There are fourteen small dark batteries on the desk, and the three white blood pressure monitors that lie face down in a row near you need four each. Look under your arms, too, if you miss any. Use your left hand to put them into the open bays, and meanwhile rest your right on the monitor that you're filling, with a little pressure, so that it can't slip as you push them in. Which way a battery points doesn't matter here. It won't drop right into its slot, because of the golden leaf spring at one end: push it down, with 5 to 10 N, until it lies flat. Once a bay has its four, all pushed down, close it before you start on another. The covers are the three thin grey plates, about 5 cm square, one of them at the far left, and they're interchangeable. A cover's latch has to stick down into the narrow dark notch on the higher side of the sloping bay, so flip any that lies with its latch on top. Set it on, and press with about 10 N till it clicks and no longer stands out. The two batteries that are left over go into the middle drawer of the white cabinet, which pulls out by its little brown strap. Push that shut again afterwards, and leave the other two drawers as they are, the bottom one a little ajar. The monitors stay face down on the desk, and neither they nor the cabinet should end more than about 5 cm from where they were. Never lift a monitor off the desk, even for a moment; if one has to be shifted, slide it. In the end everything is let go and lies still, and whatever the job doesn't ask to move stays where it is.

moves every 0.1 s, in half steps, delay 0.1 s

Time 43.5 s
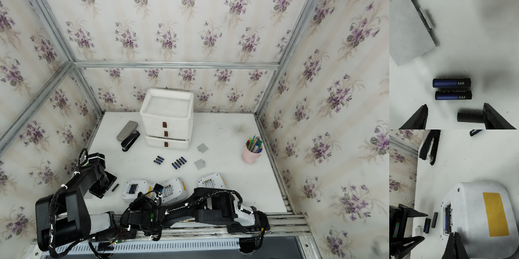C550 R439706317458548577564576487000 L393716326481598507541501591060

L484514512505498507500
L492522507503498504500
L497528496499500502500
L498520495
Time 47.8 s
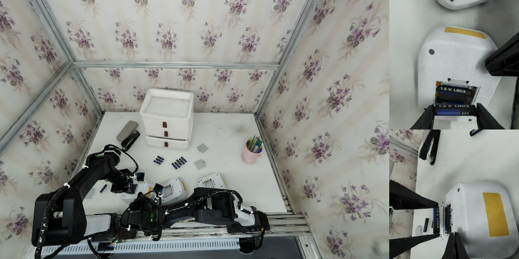C550 R439706317458548577564576487000 L426708324529596499504498400044

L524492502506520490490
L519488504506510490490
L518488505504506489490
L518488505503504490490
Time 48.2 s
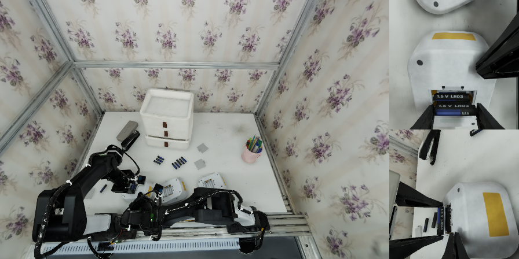C550 R439706317458548577564576487000 L428709323529596496490499401044

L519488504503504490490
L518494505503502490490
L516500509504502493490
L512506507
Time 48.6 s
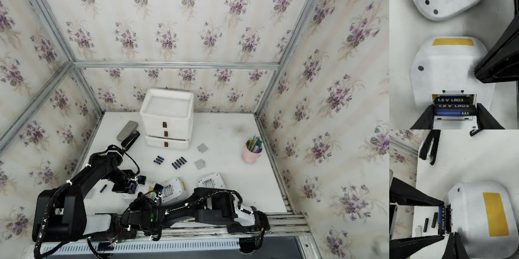C550 R439706317458548577564576487000 L429708323532595496488500401044

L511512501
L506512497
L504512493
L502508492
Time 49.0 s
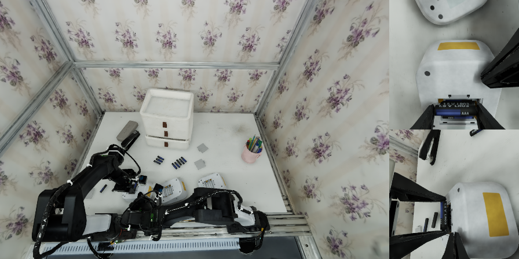C550 R439706317458548577564576487000 L431709325533594498487503401044

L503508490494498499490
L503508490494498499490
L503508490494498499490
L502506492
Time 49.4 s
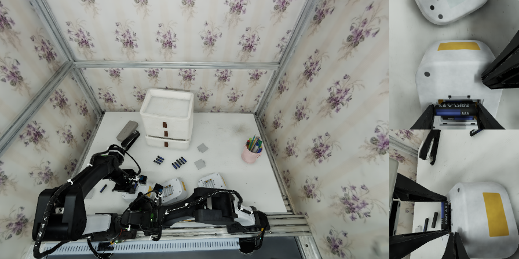C550 R439706317458548577564576487000 L431709325533594498486503401044

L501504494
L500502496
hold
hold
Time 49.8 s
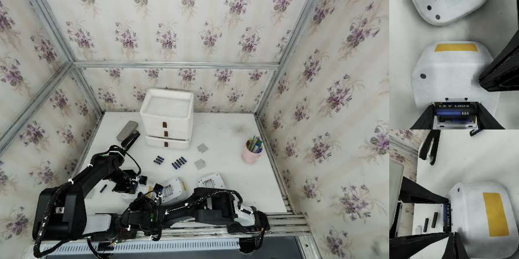C550 R439706317458548577564576487000 L431710324534594497487501401044

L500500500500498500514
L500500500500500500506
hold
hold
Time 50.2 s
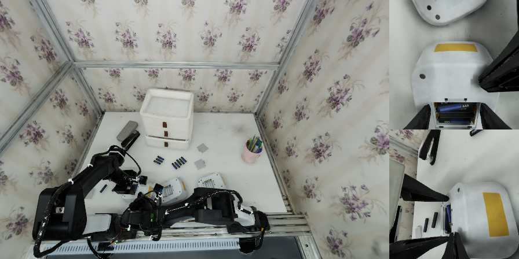C550 R439706317458548577564576487000 L431710324534594497488501401052

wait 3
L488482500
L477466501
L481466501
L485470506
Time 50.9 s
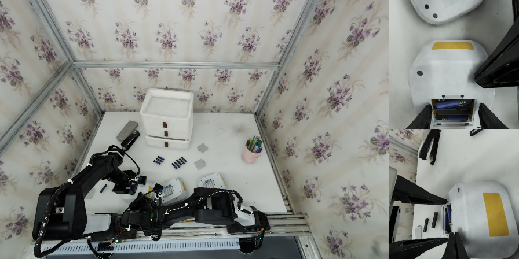C550 R439706317458548577564576487000 L430708323534594496488500401050

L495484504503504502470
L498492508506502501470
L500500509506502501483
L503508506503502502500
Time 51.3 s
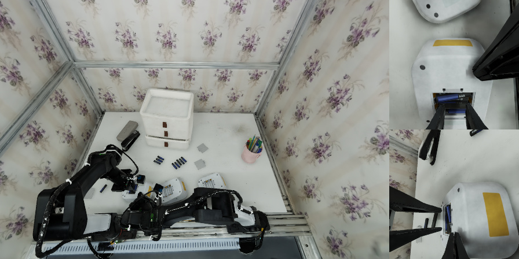C550 R439706317458548577564576487000 L429707323534594495488499401021

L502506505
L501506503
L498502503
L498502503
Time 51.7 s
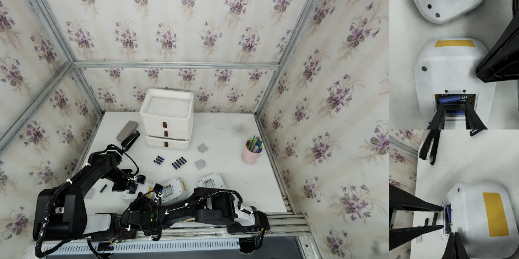C550 R439706317458548577564576487000 L429708324534594496487501401020

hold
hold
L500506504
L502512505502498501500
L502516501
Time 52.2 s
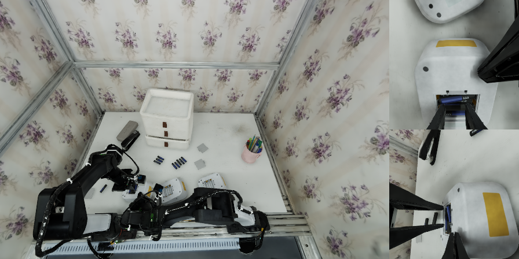C550 R439706317458548577564576487000 L430708324534594496487501401020

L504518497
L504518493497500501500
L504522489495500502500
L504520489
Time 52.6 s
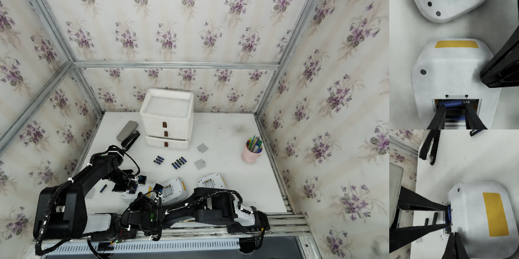C550 R439706317458548577564576487000 L430710324534594497488501401020

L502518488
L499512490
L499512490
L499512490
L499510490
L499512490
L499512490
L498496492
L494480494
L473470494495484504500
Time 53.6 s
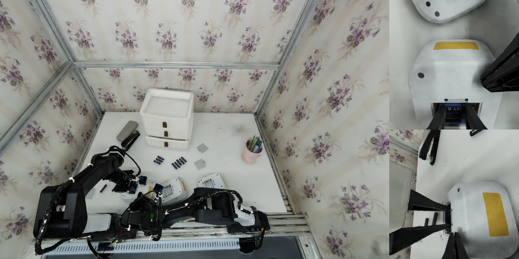C550 R439706317458548577564576487000 L431711324534594496488500401020

L455460498496466507500
L418466502498438512540
L392476501498420515540
L373488498495408518536
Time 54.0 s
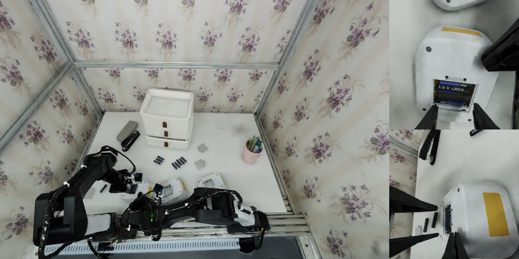C550 R439706317458548577564576487000 L423707324533594501508498400048

L371498492490404517514
L373502489488404516508
L375504490488402516500
L370506494490400517500
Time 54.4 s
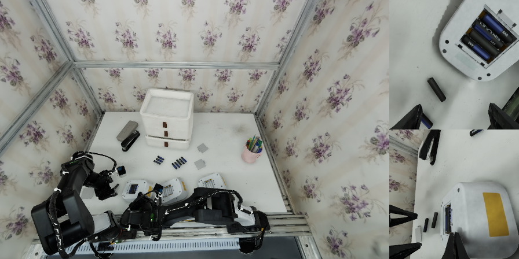C550 R439706317458548577564576487000 L406707323525596511551496414073

L367504496491398520500
L359500501493398521500
L354496503492396523500
L365498504494406519500
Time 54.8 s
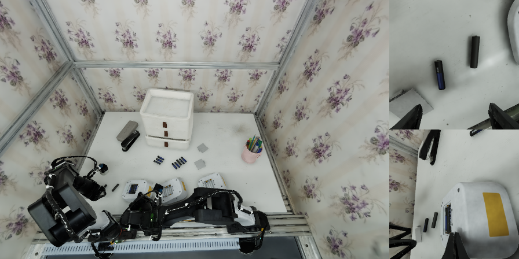C550 R439706317458548577564576487000 L386710320512598513590495458073

L379502503494414519500
L418508500497434514500
L445512499497450510500
L465506501498470508500
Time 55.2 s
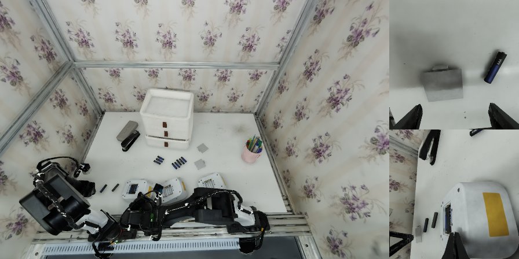C550 R439706317458548577564576487000 L373712320503599512600497493073

L475502500498482508500
L478498499500490509500
L480496498500494509500
L482496499499496506500
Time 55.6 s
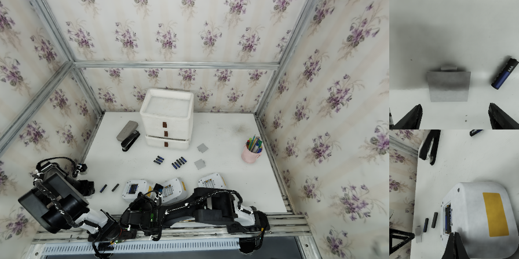C550 R439706317458548577564576487000 L371713320502599511600498505073

L483496497499496506500
L485496498499496506500
L487496499
L490496501
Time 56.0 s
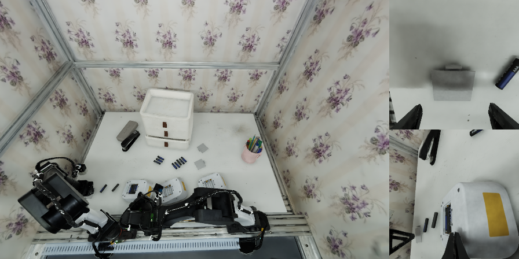C550 R439706317458548577564576487000 L370713319500599510600500506073

L495496502
L496496503
L498496503
L498496503
L498496503
L499496502
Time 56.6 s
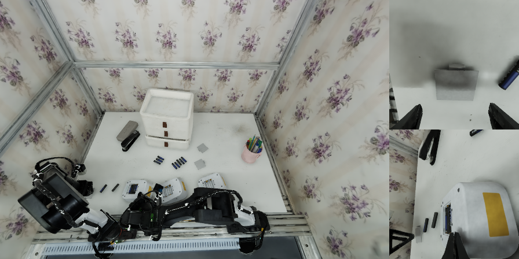C550 R439706317458548577564576487000 L369713319499599510600501507073

hold
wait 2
L498516503502504501500
L495532509503508502500
L499538506503508502500
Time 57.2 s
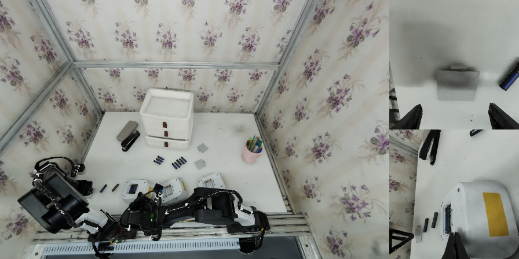C550 R439706317458548577564576487000 L369713320498599510600501507073

L508546498499508497500
L516544493497508494500
L516540493497506494500
L516532493497506494500
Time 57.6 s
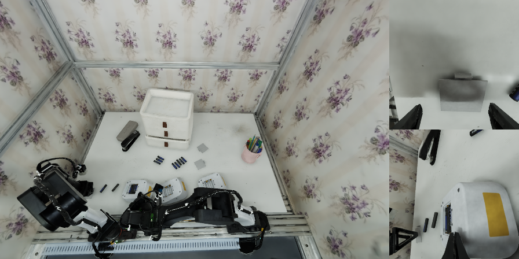C550 R439706317458548577564576487000 L368716321496599512600503505073

L517524491498504495500
L516520493498504495500
L517518491497504494500
L517518491497504494500
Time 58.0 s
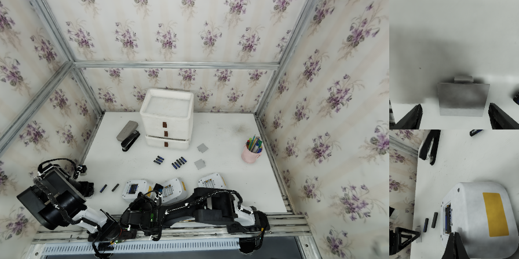C550 R439706317458548577564576487000 L368718321496599512600503505073

L517518491497504494500
L516516493498504495500
L511510497
L504504500
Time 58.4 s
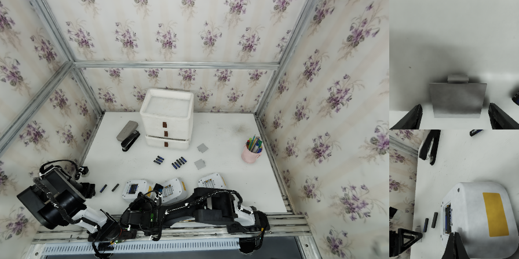C550 R439706317458548577564576487000 L369720320498599511600501504073

hold
hold
hold
hold
L501500498498498499476
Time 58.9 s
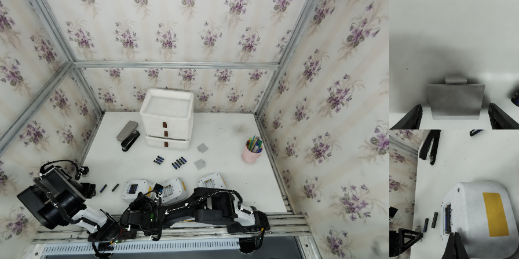C550 R439706317458548577564576487000 L369720320499599511600501503073

L501500498498500499476
L501500498498500499487
L501500498498498499495
L501500498498498499495
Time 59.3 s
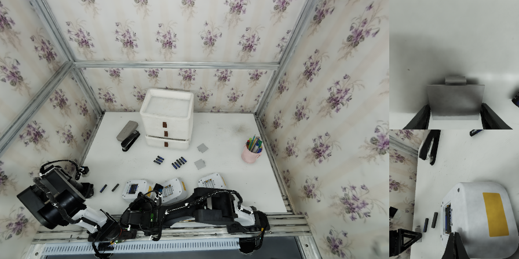C550 R439706317458548577564576487000 L369720320498599512600502503055

L501500498498500499495
L515472494498508495505
L528446491497516489500
L548430497501536489500
L553422511510552494500
L566440514514564496500
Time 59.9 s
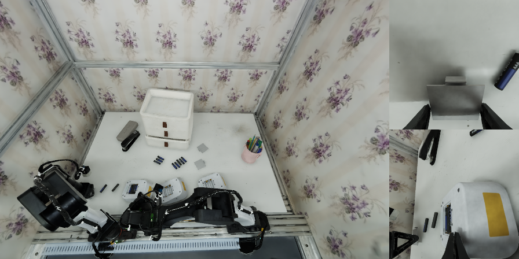C550 R439706317458548577564576487000 L373715319504599510600497495055

L576460515513572493500
L578472512511574492500
L580480508512576491500
L583484503512576491500
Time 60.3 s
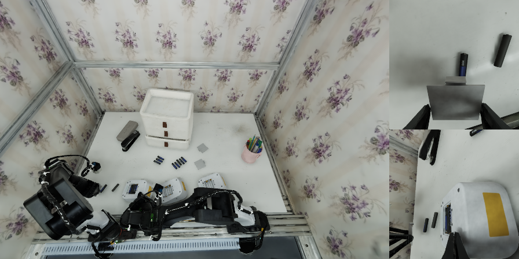C550 R439706317458548577564576487000 L383710321510599513592495462055

L583484503512576491500
L583482503512576491500
L580482504512576491500
L581484502512574491500
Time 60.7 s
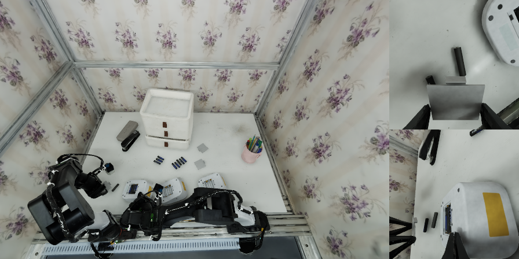C550 R439706317458548577564576487000 L394708323519598511571494430055

L581484499510574490500
L582484500510574490500
L582484500510572490500
L581484502513572489500
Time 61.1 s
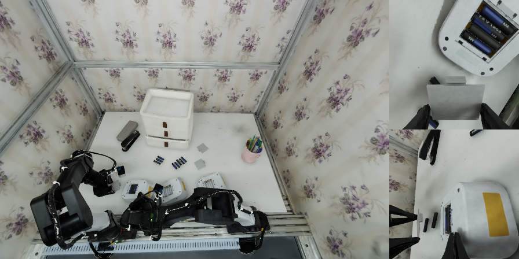C550 R439706317458548577564576487000 L404707324526596507544494410055

L579482503513570489500
L571486503512562491500
L563488506512556491500
L544496504508542493500
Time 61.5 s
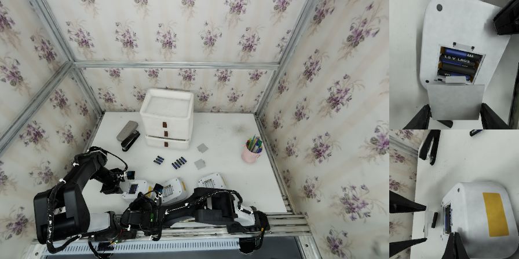C550 R439706317458548577564576487000 L416707324531595500509497400055

L531504501506532494500
L517502503505520496500
L511498504505512496500
L507496504505506496500
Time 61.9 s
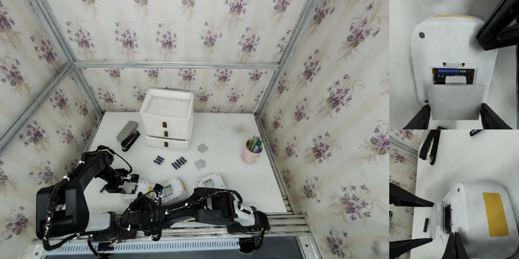C550 R439706317458548577564576487000 L422708324532595495490499401055

L508496502505504496500
L508496502504504497500
L508496502
L508502502
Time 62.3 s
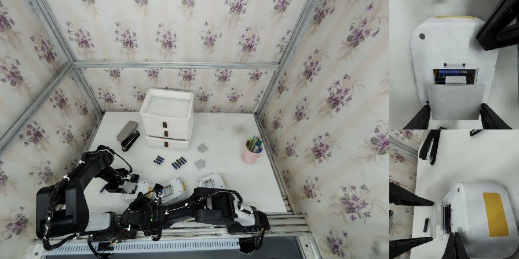C550 R439706317458548577564576487000 L422708324533594496489499401055

L509508505504502497500
L508512502
L506516497
L505512496
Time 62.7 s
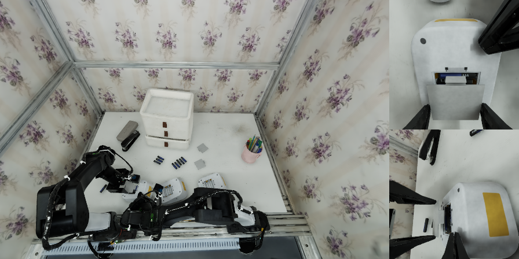C550 R439706317458548577564576487000 L423709325533594497487501401055

L504506497
hold
hold
hold
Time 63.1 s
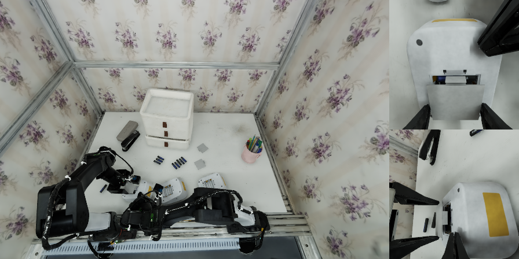C550 R439706317458548577564576487000 L423710325534594497487501401055

hold
L503504499499498497500
L503506499498498495500
L503506499
L503508499
L503508499
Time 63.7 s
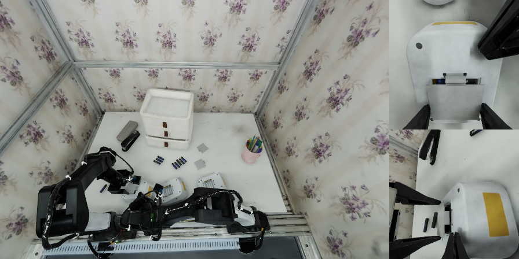C550 R439706317458548577564576487000 L424710324535594497487502401055

L503510499
L502508501
L500506500
hold
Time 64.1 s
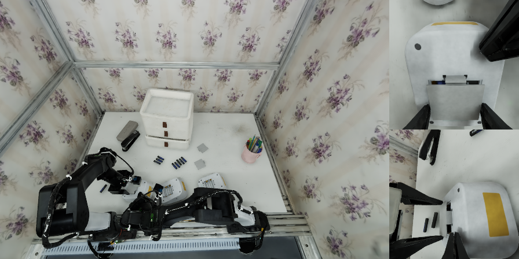C550 R439706317458548577564576487000 L424711324536593497487502401055

hold
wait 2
L498502499497498501514
L498502499499498502508
hold
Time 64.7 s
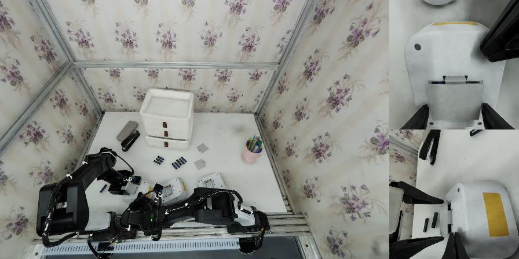C550 R439706317458548577564576487000 L424712324536593497487502401062

hold
hold
hold
hold
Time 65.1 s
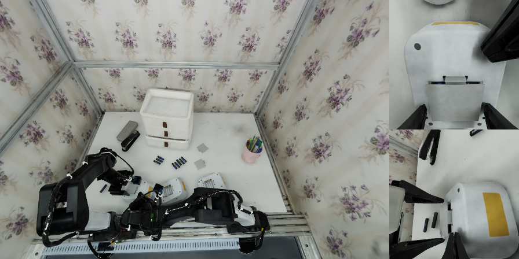C550 R439706317458548577564576487000 L424712324536593497488501401063

L513466498
L528434495499500506500
L527436497
L513454501
L500486496496496503460
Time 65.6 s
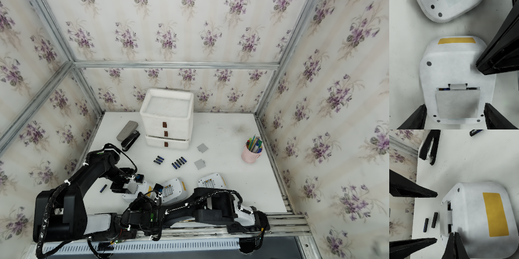C550 R439706317458548577564576487000 L429705325535594498485503401063

L498500499497496501460
L503512499499498502476
L507522495497498501500
L505520496
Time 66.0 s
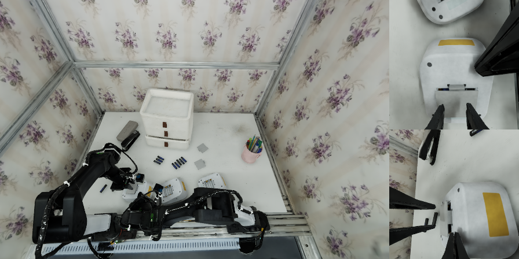C550 R439706317458548577564576487000 L429705324534594497487501401022

L503510499
L501502507
L500502504
hold
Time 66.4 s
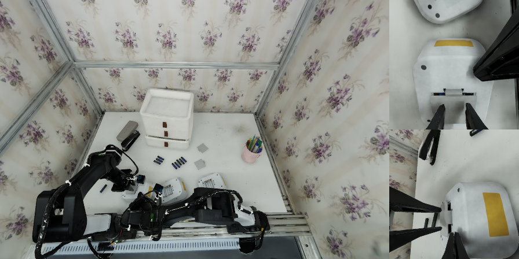C550 R439706317458548577564576487000 L429707323534594496488500401021

hold
L503508504
L504514505502502501500
L506520497499502502500
